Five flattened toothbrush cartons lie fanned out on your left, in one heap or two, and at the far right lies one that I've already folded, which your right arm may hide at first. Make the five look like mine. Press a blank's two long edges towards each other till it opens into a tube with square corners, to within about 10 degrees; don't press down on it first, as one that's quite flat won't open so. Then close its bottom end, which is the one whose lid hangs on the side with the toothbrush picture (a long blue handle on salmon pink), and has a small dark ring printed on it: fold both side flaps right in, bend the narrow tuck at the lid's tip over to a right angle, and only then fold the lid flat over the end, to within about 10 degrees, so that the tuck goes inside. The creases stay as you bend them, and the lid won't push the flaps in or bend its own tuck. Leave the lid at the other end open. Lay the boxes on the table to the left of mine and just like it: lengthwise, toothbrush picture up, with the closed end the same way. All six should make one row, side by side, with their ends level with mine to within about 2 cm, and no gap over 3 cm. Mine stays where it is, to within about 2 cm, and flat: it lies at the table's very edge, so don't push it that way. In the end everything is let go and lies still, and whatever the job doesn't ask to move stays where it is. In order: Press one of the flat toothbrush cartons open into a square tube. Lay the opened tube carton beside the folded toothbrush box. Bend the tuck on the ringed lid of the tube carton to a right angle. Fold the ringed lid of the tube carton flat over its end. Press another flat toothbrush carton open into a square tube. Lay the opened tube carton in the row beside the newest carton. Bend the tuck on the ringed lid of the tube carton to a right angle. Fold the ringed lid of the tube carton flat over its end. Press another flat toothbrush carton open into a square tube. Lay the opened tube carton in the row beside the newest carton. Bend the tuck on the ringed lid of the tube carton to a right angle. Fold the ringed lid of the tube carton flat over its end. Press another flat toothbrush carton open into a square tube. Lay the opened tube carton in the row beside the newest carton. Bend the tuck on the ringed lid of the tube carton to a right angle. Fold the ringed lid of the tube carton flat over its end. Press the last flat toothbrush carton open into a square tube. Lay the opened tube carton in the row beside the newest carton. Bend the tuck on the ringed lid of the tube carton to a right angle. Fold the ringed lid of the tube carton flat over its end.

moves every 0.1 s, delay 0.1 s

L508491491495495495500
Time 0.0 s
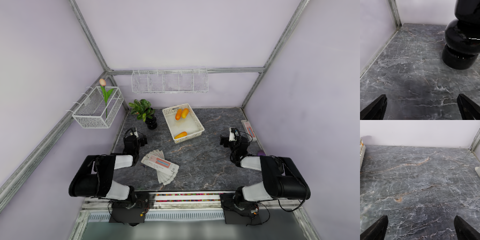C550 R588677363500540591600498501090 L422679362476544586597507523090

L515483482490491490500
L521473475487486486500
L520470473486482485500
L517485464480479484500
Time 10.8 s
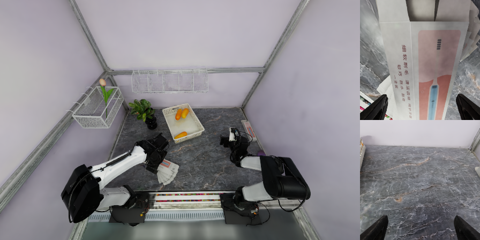C550 R588677363500540591600498501090 L469681312506600506541492591087

L500507501
L499507500
L499507500
L499507499
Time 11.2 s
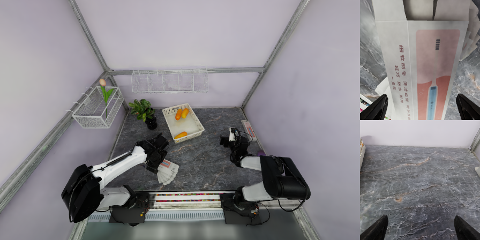C550 R588677363500540591600498501090 L469681313506600507541491591087

L499506499
L499504500
hold
hold
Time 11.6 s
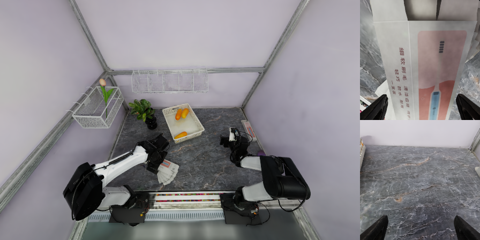C550 R588677363500540591600498501090 L469683313505600505541493591087

hold
hold
L499499500500500500481
L499498500500500500481
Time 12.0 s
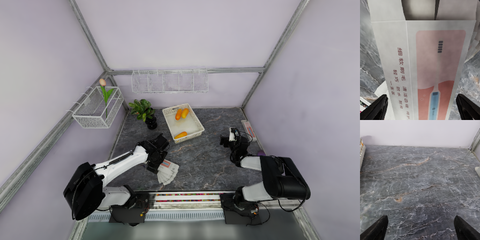C550 R588677363500540591600498501090 L469683313505600505541493591080

L499497500500500500489
L499495499
L499490499
L499485499
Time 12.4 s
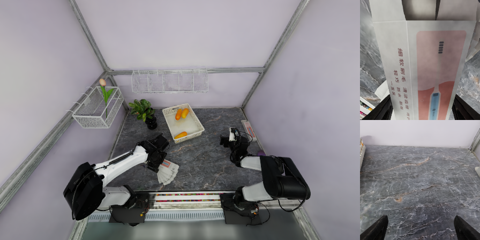C550 R588677363500540591600498501090 L469683312505600505541493591072

L499477500
L501469501
L501465501502500499481
L500465500501500499481
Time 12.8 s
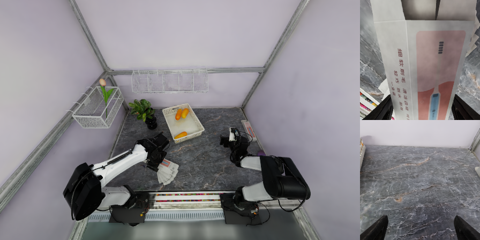C550 R588677363500540591600498501090 L470678313505600505541493591067

L498475498501500500486
L498483497
L498490496
L499490498
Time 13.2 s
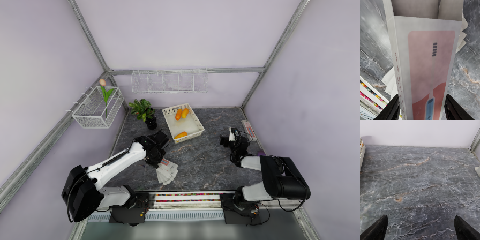C550 R588677363500540591600498501090 L469674313504600504542495591054

L500490500
L501490500
L502491501
L501494502
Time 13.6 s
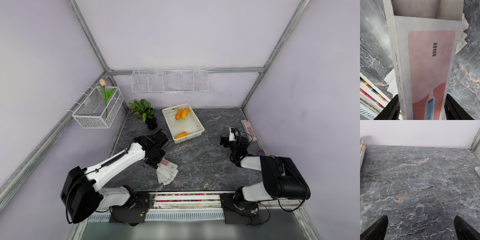C550 R588677363500540591600498501090 L469672313505600505542493591054

L500497501
hold
hold
hold
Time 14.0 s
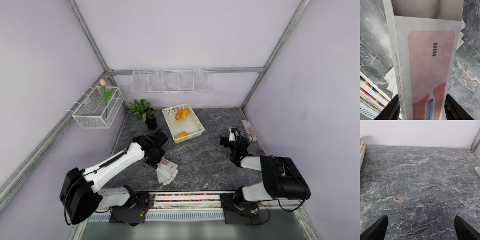C550 R588677363500540591600498501090 L469671313505600505542493591054

hold
R500500499498502502482 L509499499501508500500
R500500497496505504482 L518499496501516499500
R500499496494507505491 L525499494501523499500
